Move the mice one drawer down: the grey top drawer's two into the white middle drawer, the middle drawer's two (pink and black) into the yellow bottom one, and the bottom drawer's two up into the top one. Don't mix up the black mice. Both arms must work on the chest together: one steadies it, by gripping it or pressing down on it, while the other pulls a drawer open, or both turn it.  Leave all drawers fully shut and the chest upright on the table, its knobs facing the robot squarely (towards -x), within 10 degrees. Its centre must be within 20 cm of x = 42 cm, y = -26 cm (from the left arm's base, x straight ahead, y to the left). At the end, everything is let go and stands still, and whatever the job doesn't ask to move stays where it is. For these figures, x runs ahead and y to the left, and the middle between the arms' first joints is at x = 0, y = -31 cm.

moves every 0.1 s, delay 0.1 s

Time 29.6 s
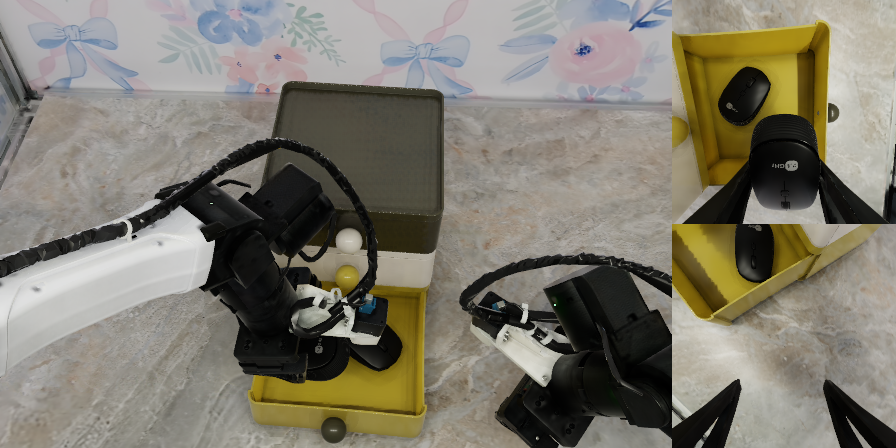C552 R549667330476590535565488575087 L491667339526596502487505401058

R456482520505504505500 L451503508498488501500
R456483520506505505500 L452508505497489502500
R455485519505505504500 L453511506498490501500
R454486517505504504500 L454513507499490501500
R454486517505504504500 L455515508500490500500
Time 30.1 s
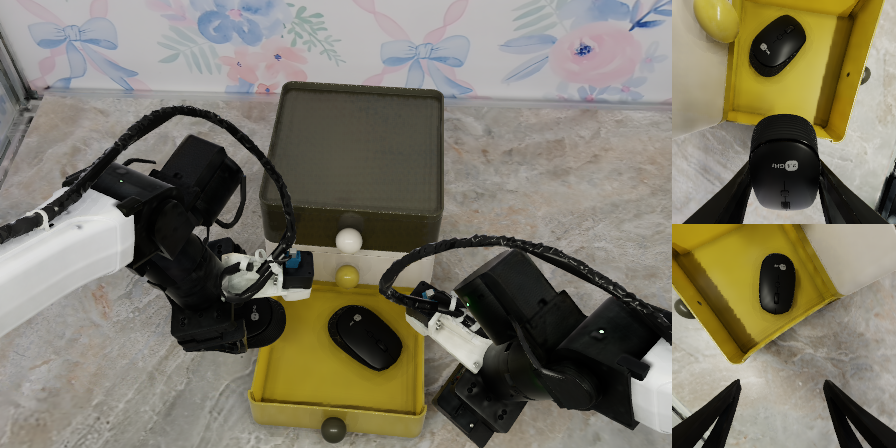C552 R533666333476591535565488575087 L473665346527596507507505400058

R453488517505504504500 L459519512501490500500
R452490517504504504500 L462522516501489500500
R454491516504504504500 L466524517502489500500
R455498518504504504500 L476531516500490501500
R456504521504504503500 L486540514497490502500
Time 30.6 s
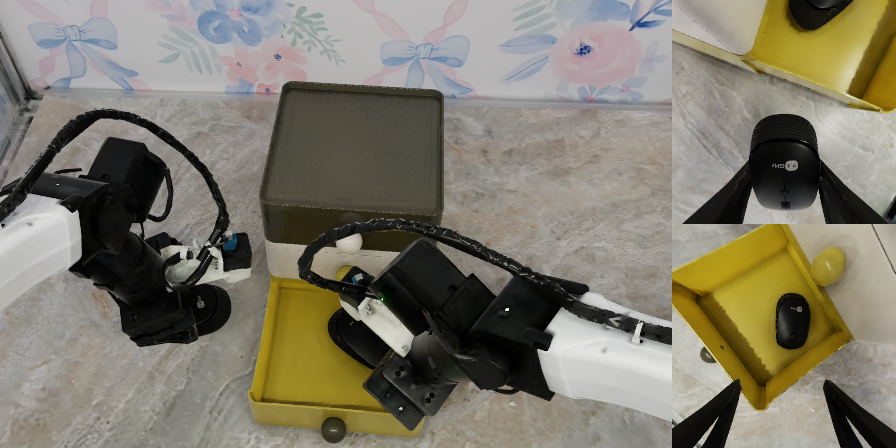C552 R517666337476590536565488575087 L458670352525596513526507404058

R460507521504503503500 L492542512496491503500
R472502516504503503500 L493539508497493503500
R482494511505502504500 L493533505499495503500
R487489509505502504500 L494530503499497503500
R488489508504501504500 L494530502499498503500
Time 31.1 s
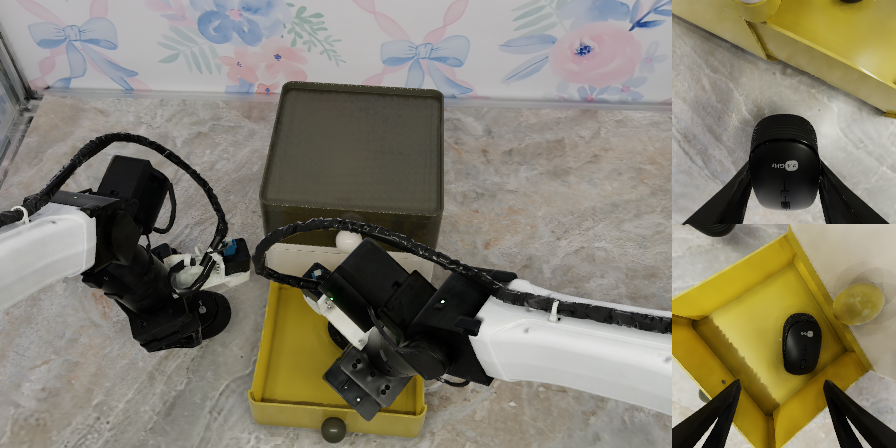C552 R509671341478591536567487573087 L457680355524596513532504405058

R488490507504501504500 L494526501499498503500
R489490506504501504500 L494522500499498503500
R490492505503501503500 L494517499499498503522
R494496504 L494515498498499503522
R497499502 L493515496497499503513
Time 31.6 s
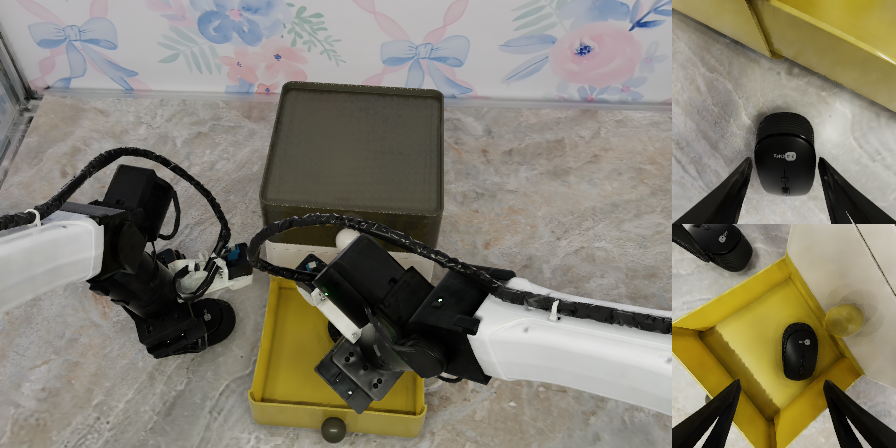C552 R506668343476589540568486572087 L457684357525596515533506406073

R500502501 L493516494496499503500
R501503499 L493516494496499503500
R501502499 L493513494497499503500
L495508496498499503500
L496503499
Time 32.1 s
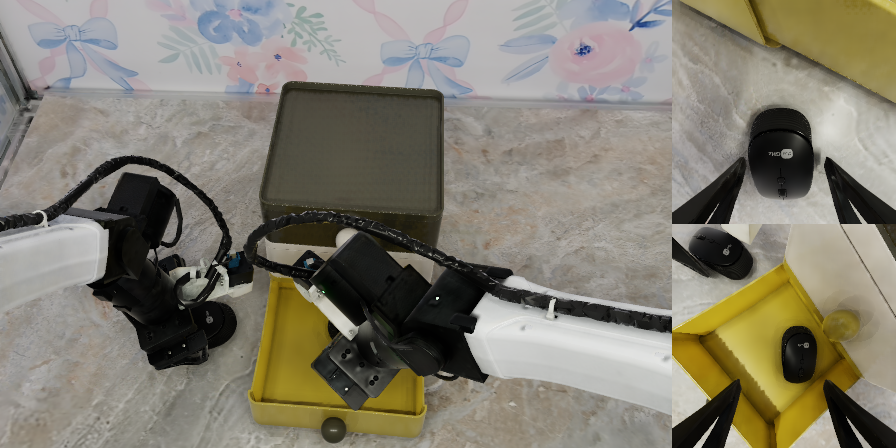C552 R506668344476588540568486572087 L457687356523597512534504406079

L497493500
L497486499
L497486498
L497480500
L498477502
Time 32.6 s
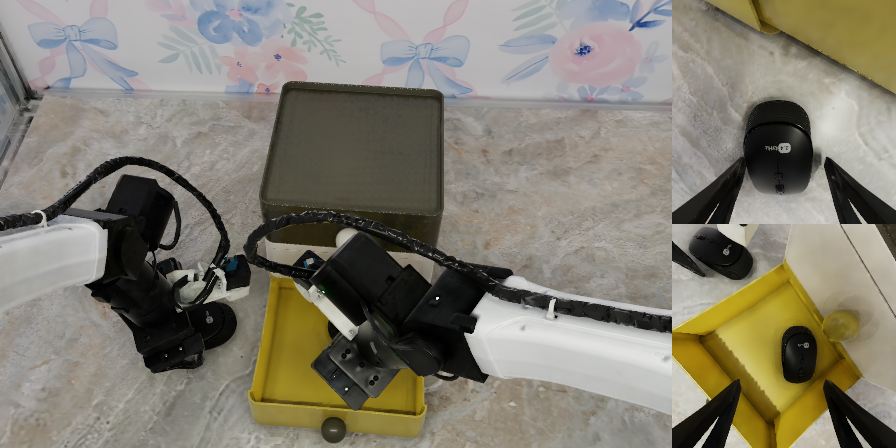C552 R506668344476588540568486572087 L455688354521597510534502406079

L499474503503501499500
L499475503503501499500
L499477502
L500479501
L500478501502502499500
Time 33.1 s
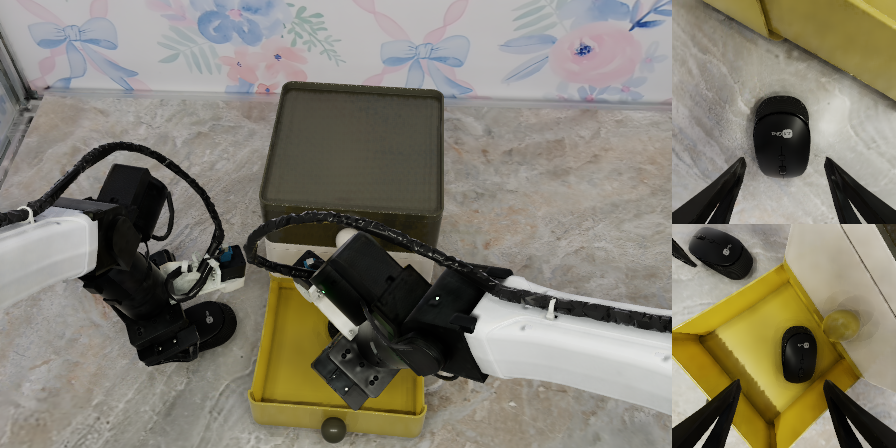C552 R506668344476588540568486572087 L454683355521597511535503406079

L500480501503502499500
L501482502503502499500
L501485502503502499500
L502486502503502499500
L502486503503502499500
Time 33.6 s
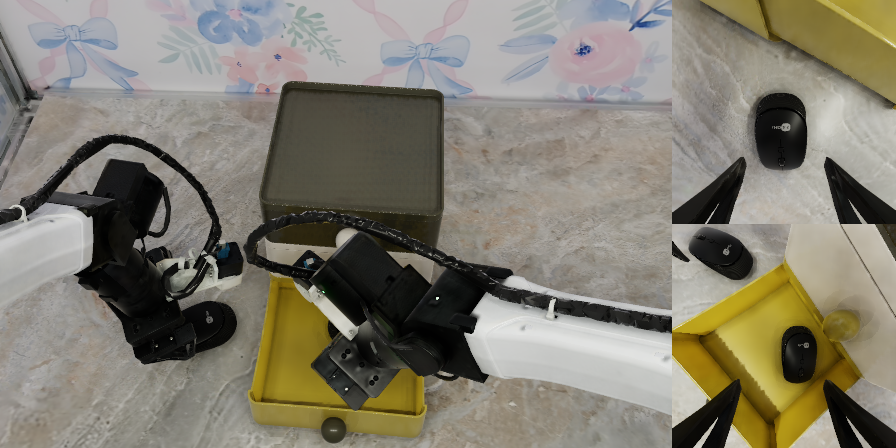C552 R506668344476588540568486572087 L454681354520597510535503406079

L502486504503501499500
L502488504503501499500
L502493502
L501498499
hold
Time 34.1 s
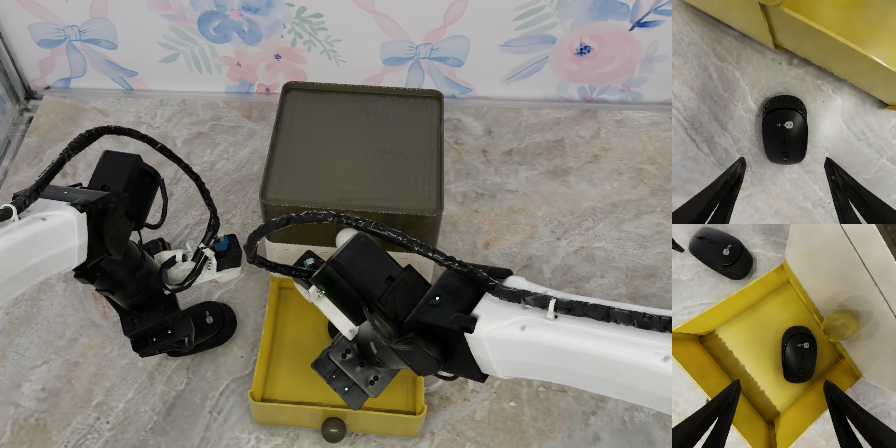C552 R506668344476588540568486572087 L454678355521597513534505406079

hold
hold
hold
R504505503498500496500
R507509506496500493500
R506517512497500493500
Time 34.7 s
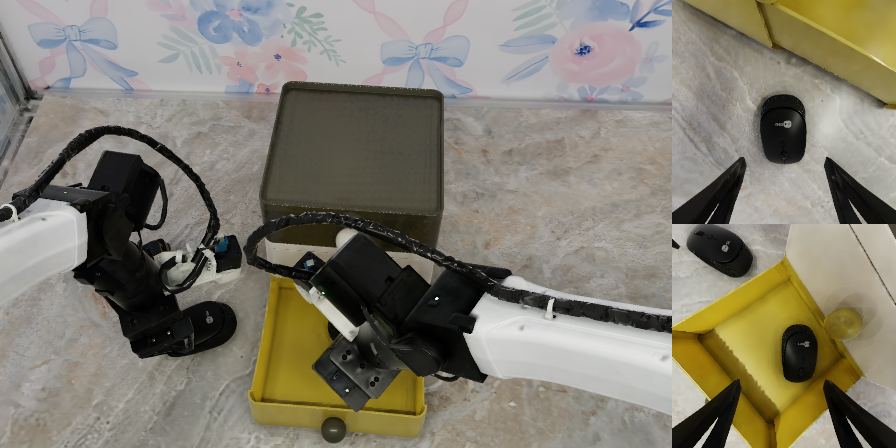C552 R506669343477589539568486572087 L454678355521597512534504406079

R503519518499500497500
R502521522
R498521524
R497521520502499503500
R496519517502499503500
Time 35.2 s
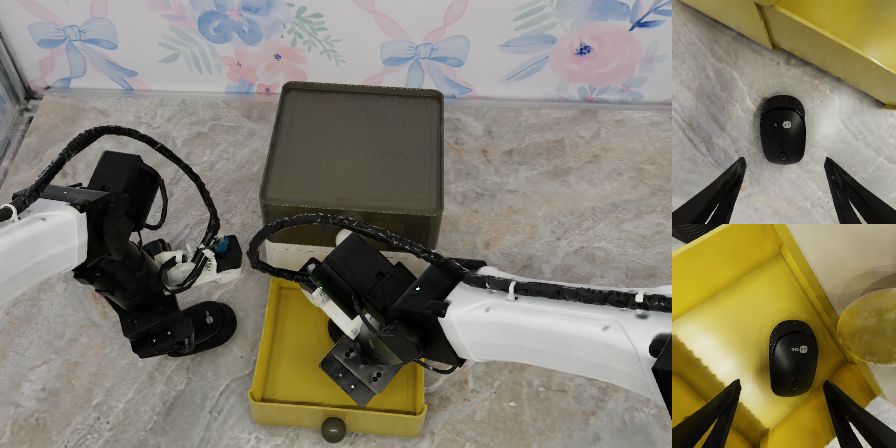C552 R509679349484592536568483572087 L454678355521597512534504406079

R495513513501499503500
R495508511502499503500
R496503508501499503500
R497502506
R499502505500500502495
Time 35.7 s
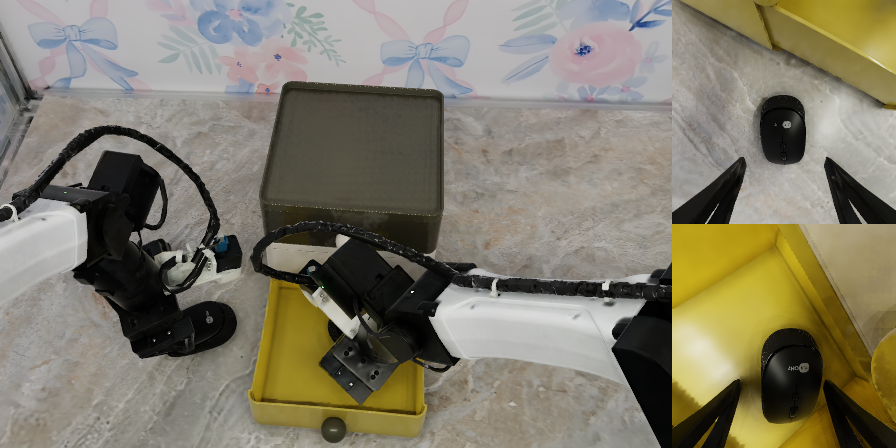C552 R508683351483591537567483572087 L454678355521597512534504406079

R499502504500500502495
R499502504500500502490
R500501503500500501490
R500501501500499501490
R500500500500500500490
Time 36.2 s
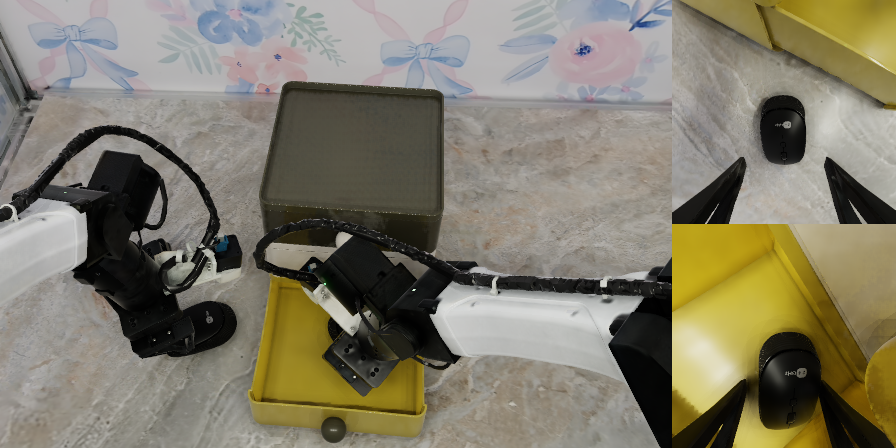C552 R508684352482591537568484572073 L454678355521597512534504406079

R500500500500500500490
R500500500500500500490
R500500500500500500490
R500500500500500500490
R500500499500500500495
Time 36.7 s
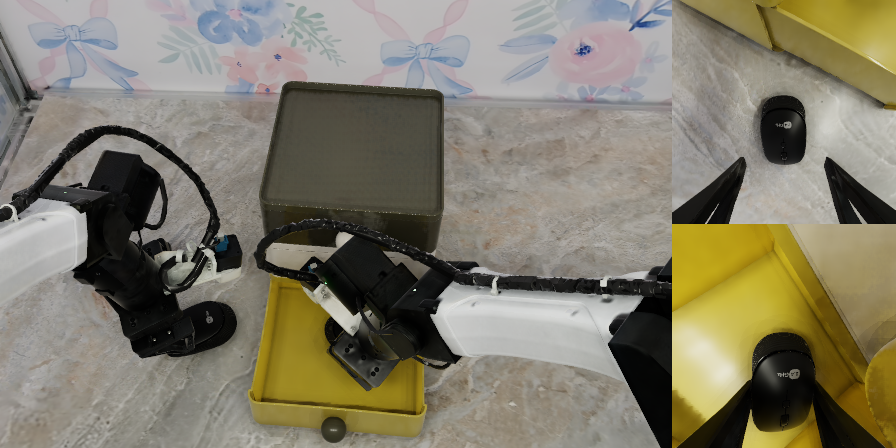C552 R508684353481591537567484572059 L454678355521597513534505406079

R500500500500500500495
R500493497500500500495
R500485494500500500505
R500472490
R501460487
R498446484
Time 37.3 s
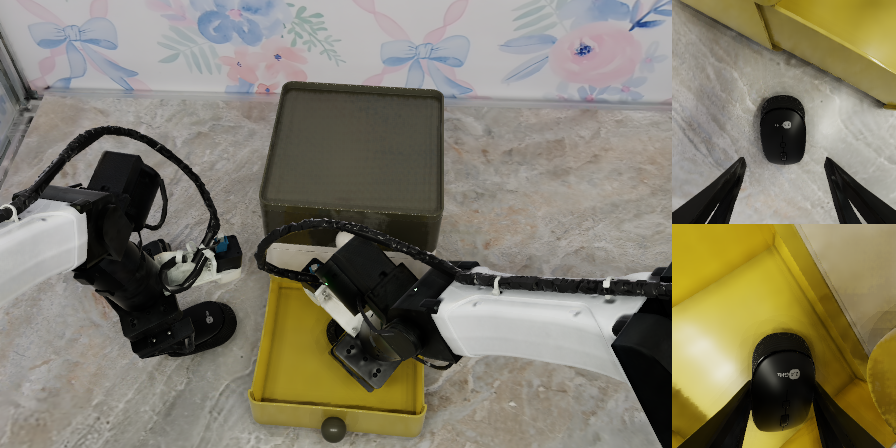C552 R509683351483592536567484573059 L454678355521597512534504406079

R494436485502501503500
R495448490503501503500
R500466494502502502500
R504482497
R503487499
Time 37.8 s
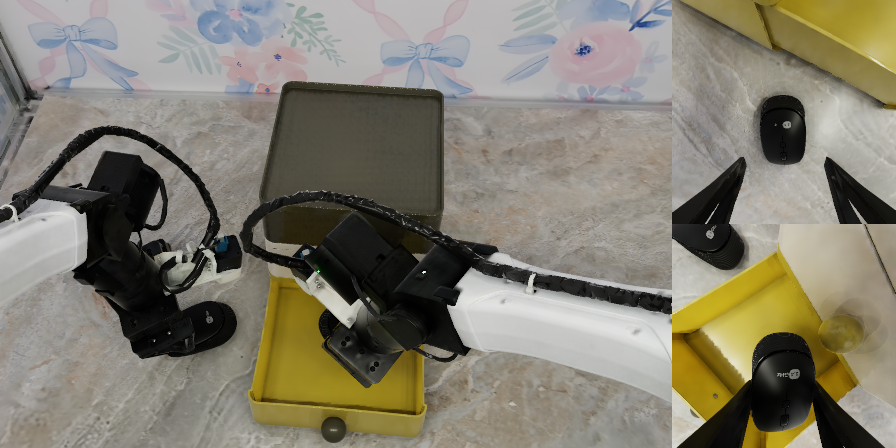C552 R507670347481592535566486574059 L454678355521597512534504406079

R501485501503502501500
R499484502503502502500
R498484503503502502500
R497485503503501502500
R497489503503500502500
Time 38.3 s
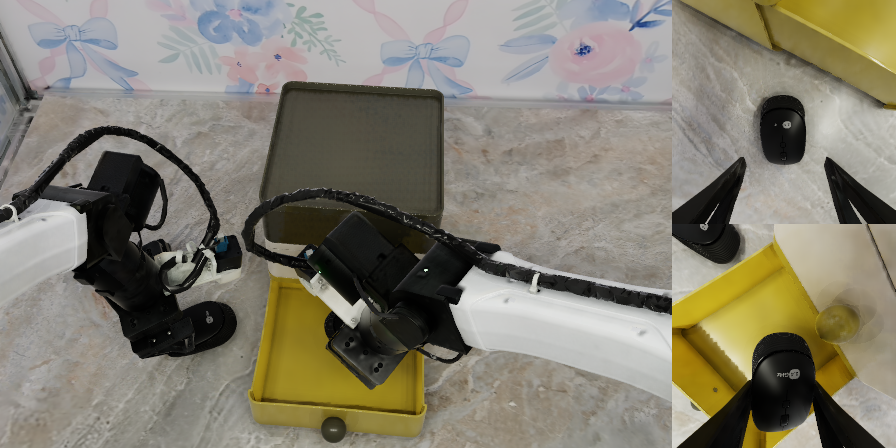C552 R508668346483592535567485573059 L454678355521597512534504406079

R499496501
hold
R500502500
R500502500
R500502500
R500502500
R500502499
R500502499
R500502500
R500502500
R500502500
R513498494500494499500 L507494498504497497495
R526494488501488499500 L514489496508493494495
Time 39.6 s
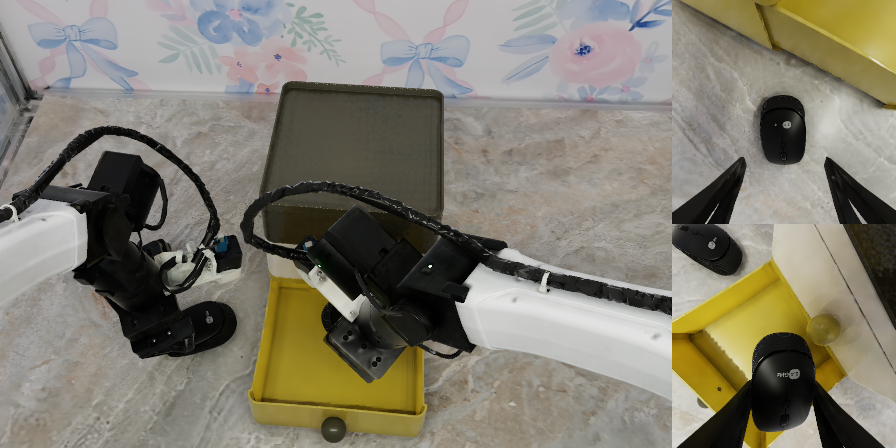C552 R508666347481591537567484572059 L454678355521597513534505406078

R531491486500486499500 L517487495509492493490
R535488494500486501500 L521485500510490492490
R536491501499486501500 L522486504510489491490
R542499501497485500500 L522488505510488491490
R528502499496487500500 L516491506507490493490
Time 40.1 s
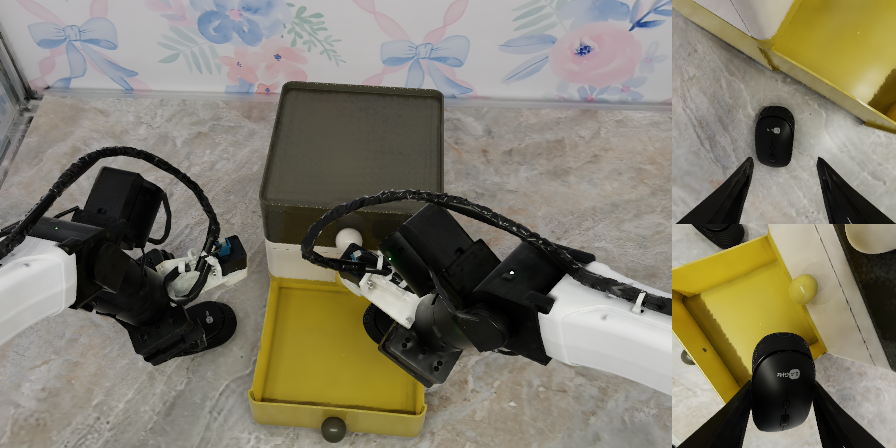C552 R522662344477590537557482580059 L460674351527593525543512411062

R526503498496486500500 L516490508507489493490
R528505498496485500500 L516489510508488493492
R537507499496484500500 L519488508509487492495
R528504498497487501500 L514490509508489494500
R524508497497485501500 L514489512509487494500
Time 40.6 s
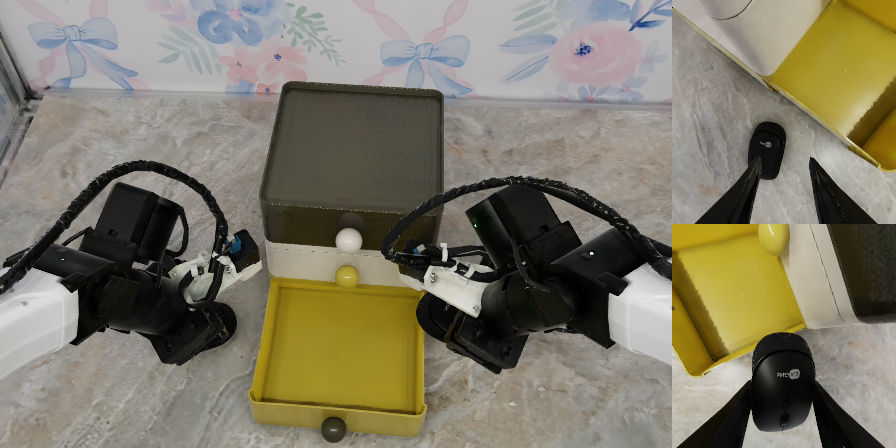C552 R537663348474591533549482585059 L467670351533588535554513417048

R524513496497482502500 L515489513509486494500
R533518498497481502500 L519488513510485493500
R523512497498485502500 L513489513509487494500
R508519496499486503500 L513488514510486494500
R497530494499486504500 L515488514511485493500
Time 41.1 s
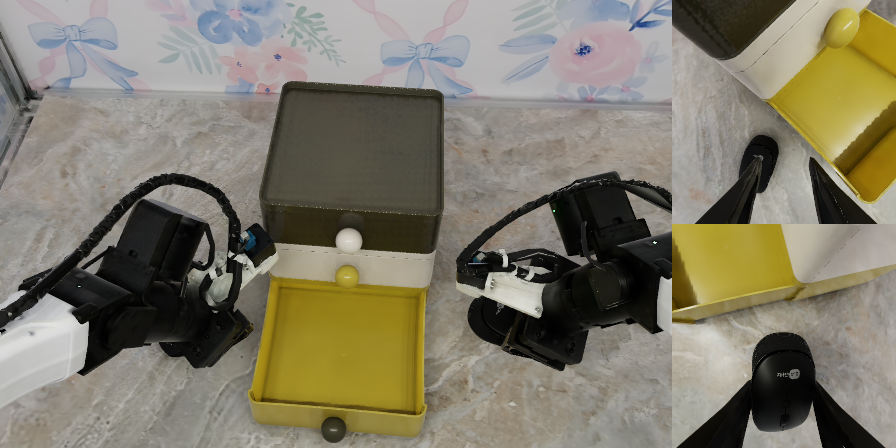C552 R551667349472592529537483591059 L473668352534583545564515424048

R500541495497489504500 L520487513512484492500
R501539496497492504500 L525484514514481490500
R499530499499495504500 L528482516516478488500
R495521500500496505500 L530482516518476487500
R494518501500497505500 L529484516518475486500
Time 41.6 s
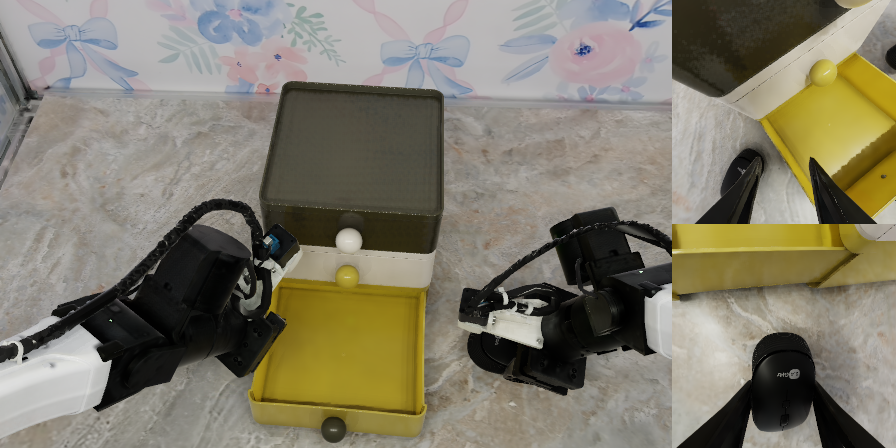C552 R552680346469592525528484595059 L484666351534574558575516435048

R495516500498498504500 L528487516518473485500
R496513498498499504500 L526487516519473485500
R496508497497499504522 L525486516520473484500
R497507496497499504522 L524486515521473483500
R497506495496499504514 L522486516521472483500
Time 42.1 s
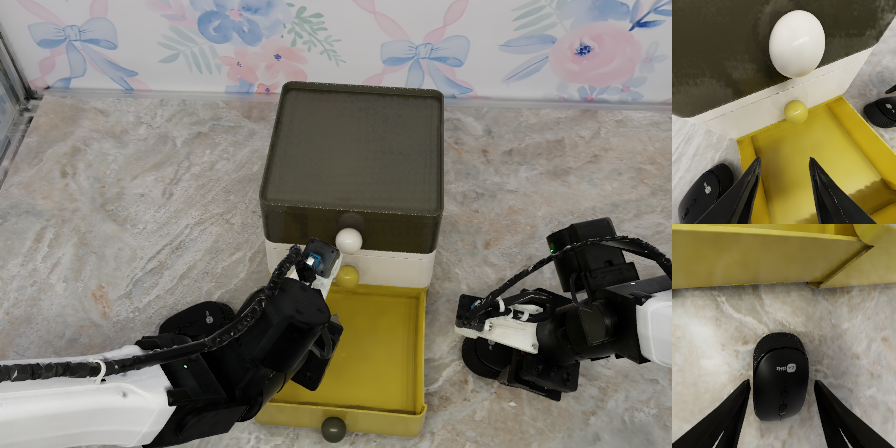C552 R552683348468591527527481594074 L497665351529559576588515455048

R498507493495499503500 L522485516521473482500
R502493490495499503500 L514481516518478485500
R507479488495499502500 L508477515514484487500
R507475490496499501500 L501477512510488490500
R501462497498500503495 L501482509507491493500
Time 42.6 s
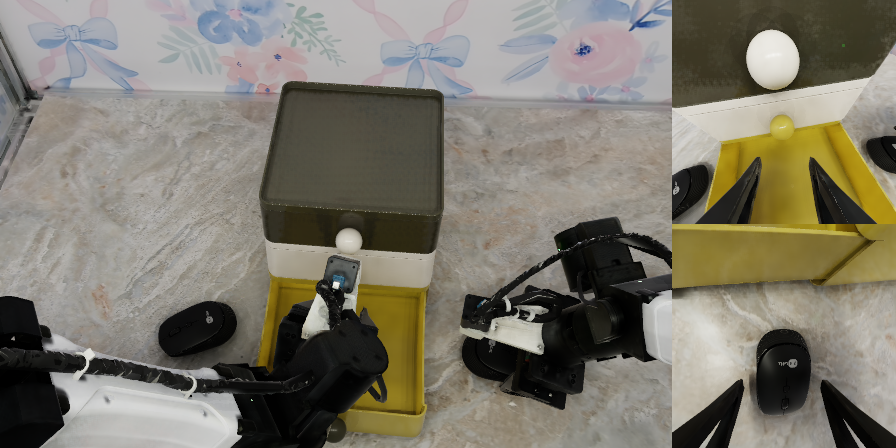C552 R553682346466591525528484595081 L504666353519544588596509475048

R495456501498501504495 L501487507506493495500
R493454501496502505494 L502489506505495496500
R490453501496503505500 L502493505504496498500
R488454500494504506500 L502497502
R486456500494504506500
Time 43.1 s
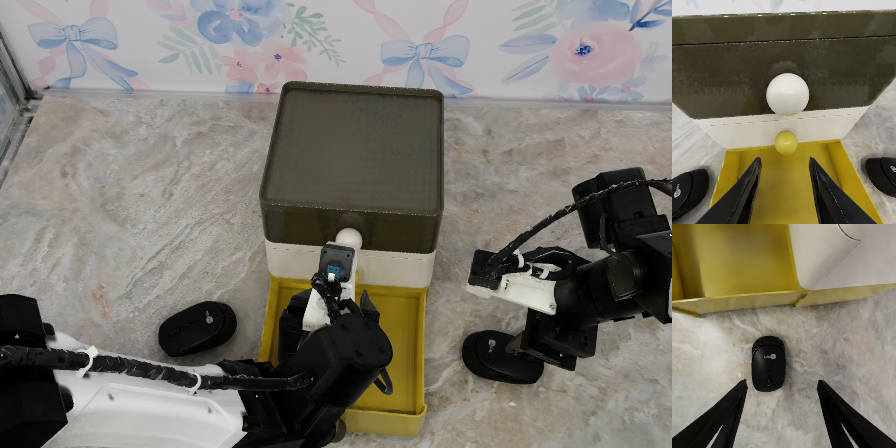C552 R552665351463589527529483594074 L504661356515538591598505482048

R483456501493504507500
R481459502493504507500
R481462502492505507500
R480465504491505507500
R478466506491505507500
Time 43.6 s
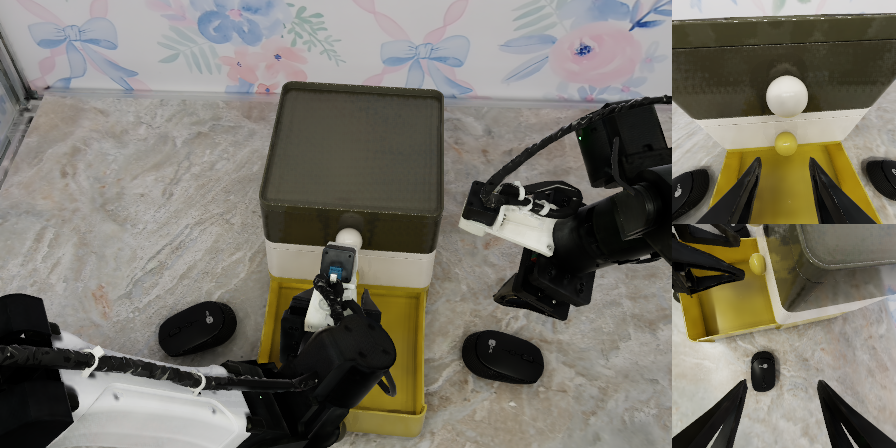C552 R546647356458586529535486593074 L504661356514537592598505483048

R477466508492505507500
R476468510492506507500
R476469513493506507500
R476471515493506507500
R475475518493506507500
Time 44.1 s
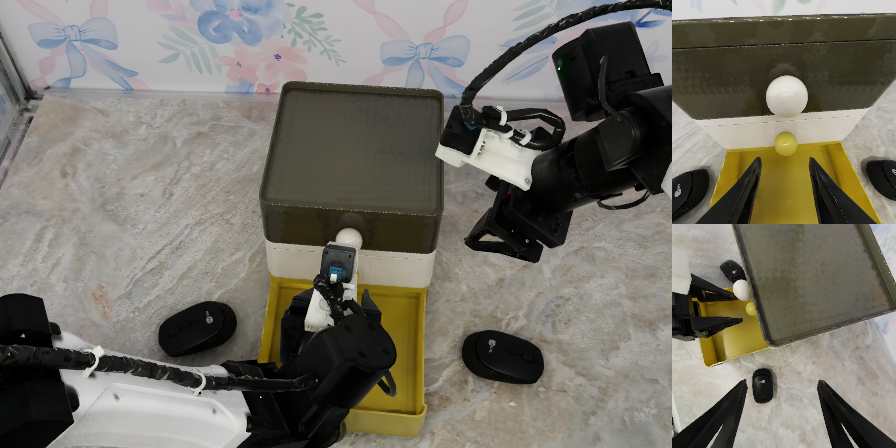C552 R537633364452583529541492591074 L504661356514537592598505483048

R473479520494506507500
R473481522494506507500
R472487525494506507500
R472491529495507507500
R472495530495507507500
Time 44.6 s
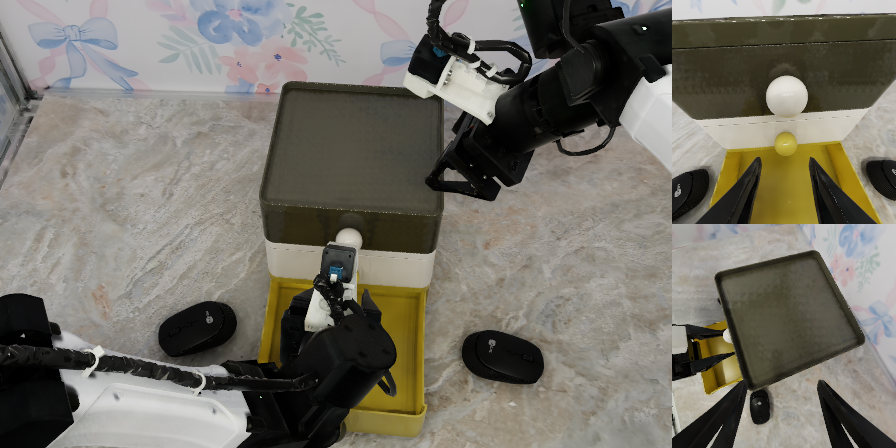C552 R528625377448579531547497588074 L504661356514537592598505483048

R473504530495507507500
R475508530496506507500
R477511528497506506500
R480506523499504505500
R484507516500503505500
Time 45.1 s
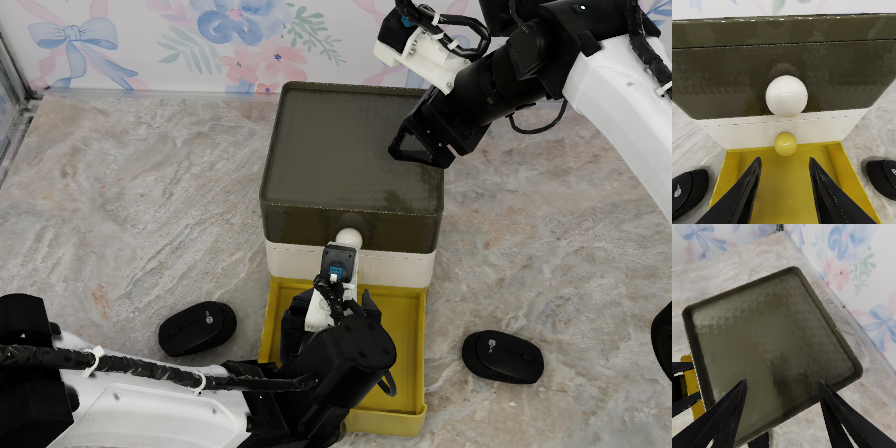C552 R520629389446578531554504584074 L504661356514537592598505483048

R489508509501502504500
R492511506501501503500
R493513504
R493504503502500503500
R492500503502500503500
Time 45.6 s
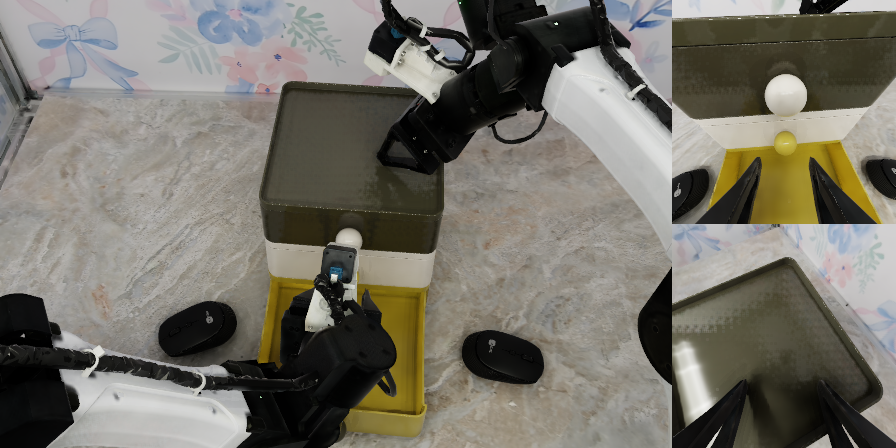C552 R518635392445578531555505583074 L504661356514537592598506482048

R493502501
R494505499
R493507498
R494510498
R496510497
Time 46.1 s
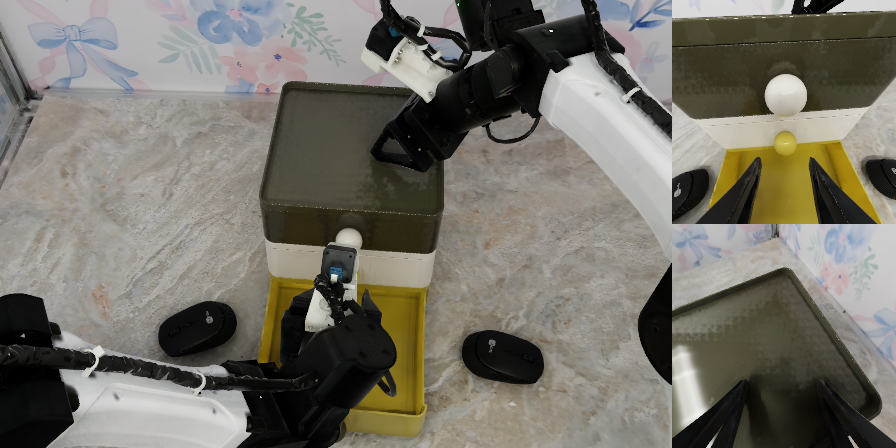C552 R517635394443575534555504584074 L504661356514537592598506482048

R497510496
R498510495497501498500
R499510495497501498500
R499510494497501497500
R500510494497501497500
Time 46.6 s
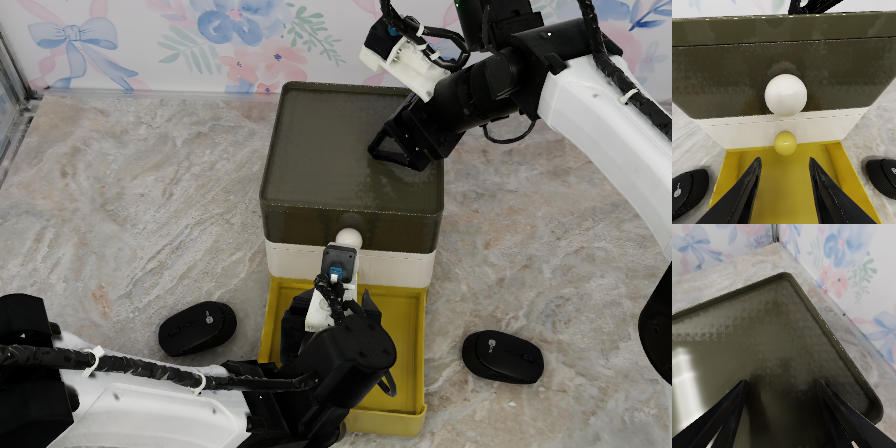C552 R516635395441573535555504584074 L504661356514537592598506482048

R500510494497501497500
R500509494497500497500
R500509495497500497500
R501509495497500498500
R501509495497500498500
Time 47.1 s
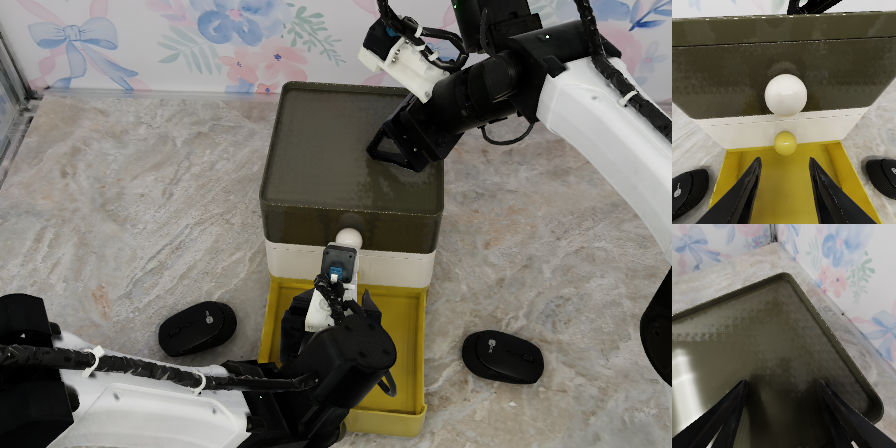C552 R516635395442573536556504583074 L504661356514537592598506482048

R501509495497499498500
R500508496497499498500
R500508496497499498500
R500508496497499498500
R500508496497499499500
R500508496497499499500
R500508496497499498500
R500508497497499498500
R500508497497499498500
R500508497497499499500
R501508497497499499500
R501508497497499499500
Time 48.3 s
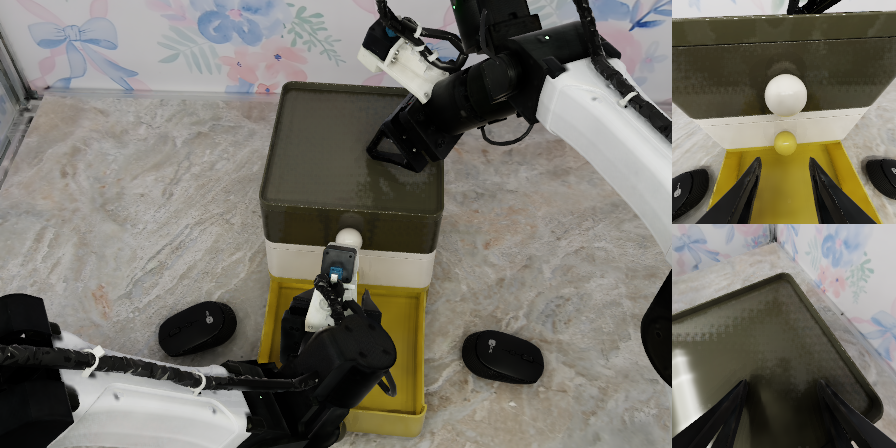C552 R516635395442573536556503583073 L504661356514537592598506482048

R500508497497499499500 L501503507
R500508497497499499500 L502505513500501500500
R501507497497499499500 L503506518
R501507497497499499500 L503504522
R500507497497499499500 L503500519
R500507497497499499500 L503497514502501497500
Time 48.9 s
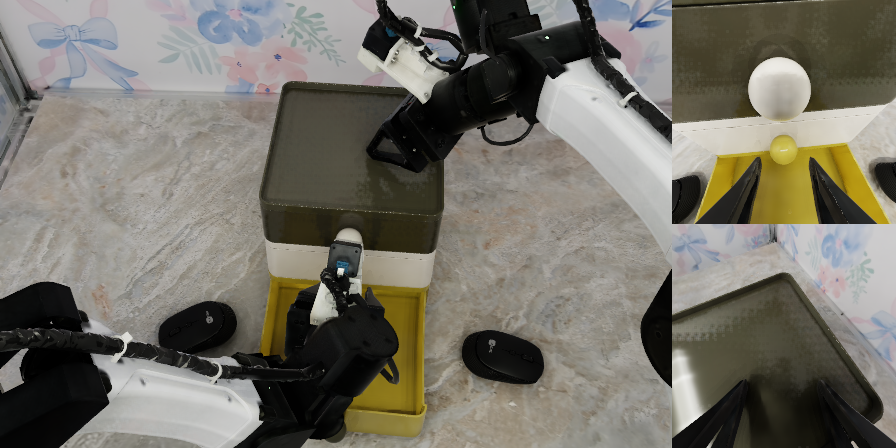C552 R516635395442573536556503583073 L506665360514539591598507481048

R501507497497499499500 L502496508
R501507497497499499500 L500495506
R501507497497499499500 L499496505501500499495
R500507497497499499500 L498497505501499499495
R500507497497499499500 L498497504501499499490
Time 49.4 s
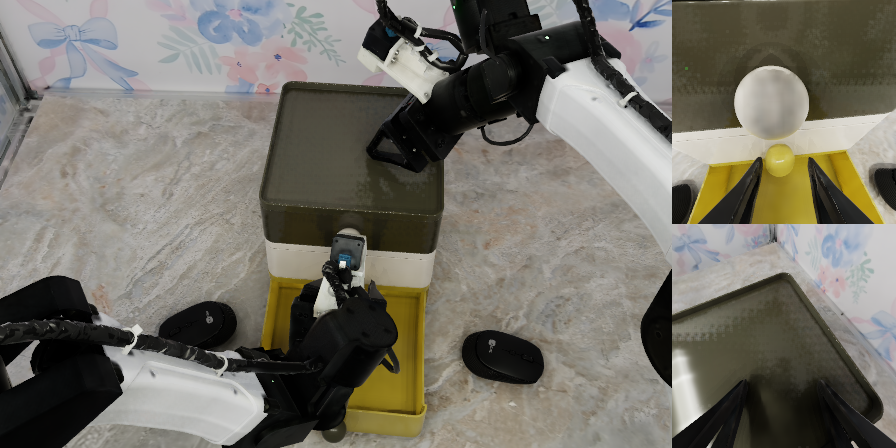C552 R516635395442573536556503583073 L507665361516538591598505480044

R501507497497499499500 L498498504501499500490
R501507497497499499500 L498498504501499500490
R501507497497499499500 L500498502501500499490
R500507497497499499500 L501498501501500499490
R500508497497499499500 L502498500500501499490
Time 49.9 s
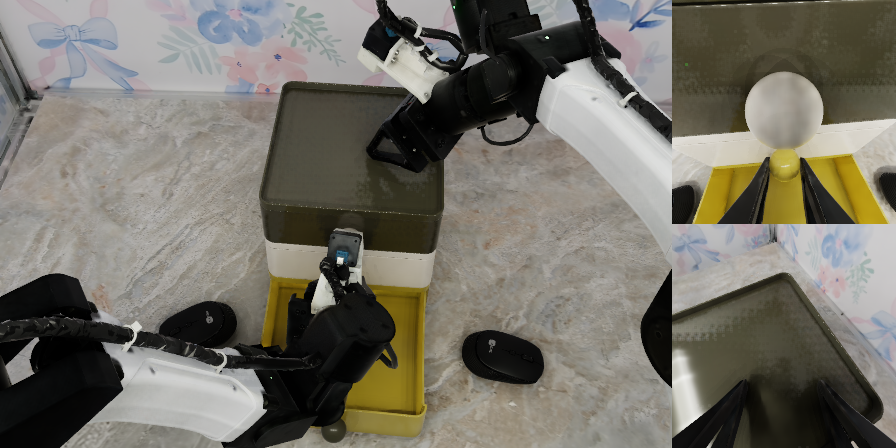C552 R516635395442573536556503583073 L506665362515538591598506482029

R501507497497499499500 L502498500500501499495
R501507497497499499500 L502498500500501499495
R500507497497499499500 L501498488500501499495
R500507497497499499500 L500498475501501499505
R500507497497499499500 L498498462
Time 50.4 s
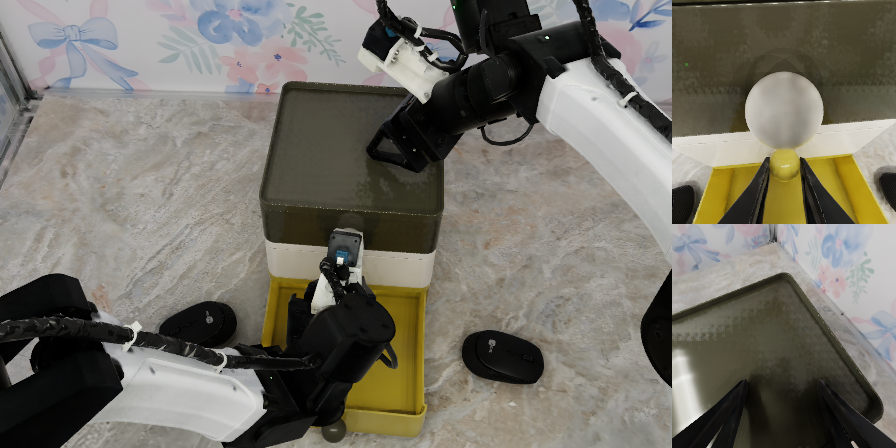C552 R516635395442573536556503583073 L506665362515538591598506482029

R501507497497499499500 L496498450
R501507497497499499500 L496498455
R500507497497499499500 L495498456
R501507497497499499500 L495497455
R501507497497499499500 L495498458
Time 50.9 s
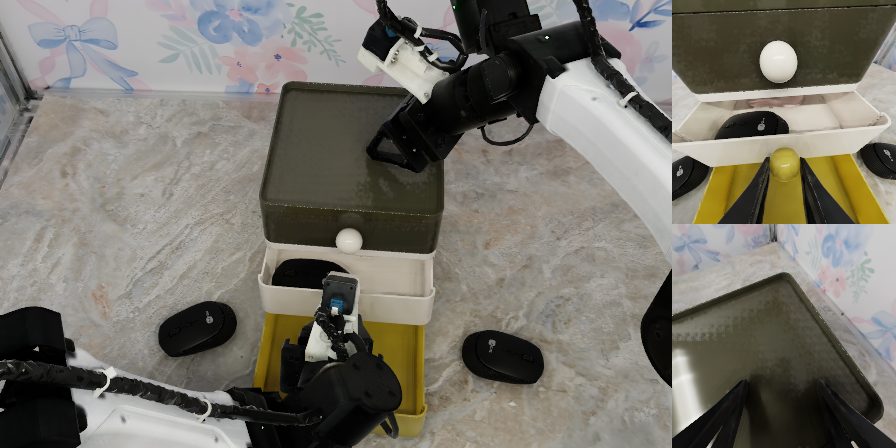C552 R516635395442573536556503583073 L504665348515537592598506482029

R500507497 L495497455
R500507498 L494497454
R500507498 L495497458
R500507498 L495497464
R501507498 L495496470
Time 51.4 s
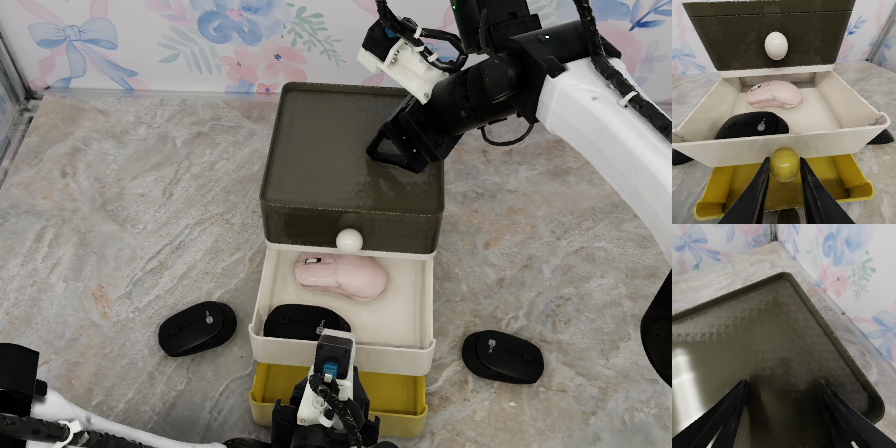C552 R516635394443574535556504583073 L503665332515536592598506482029

R500507499 L496496474
R501507499 L495496478
R500507499 L496496481
R501507499 L496496482
R500507499 L496496486
